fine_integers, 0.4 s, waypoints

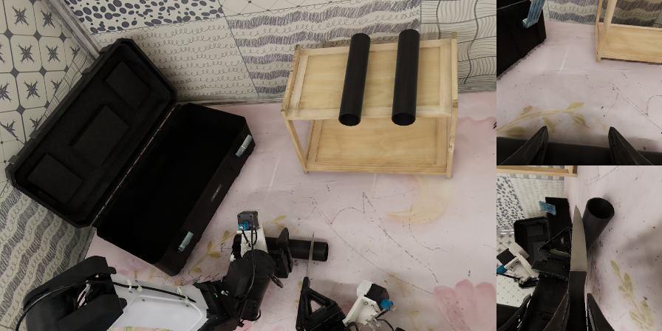R 220 -21 69, 75 62 -25, -19 -17 -97, 18. L 344 78 51, 91 0 -42, 3 -100 6, 61. Camera 0 -205 866, 50 36 -79, 19 -93 -30
22004,-2150,6879,-16950,7909,-6205,1850,34376,7776,5119,26182,969,16696,6060

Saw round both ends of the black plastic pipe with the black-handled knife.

25509,-1410,5400,-17034,8392,-6616,0,32894,8061,2524,27027,231,15542,6026
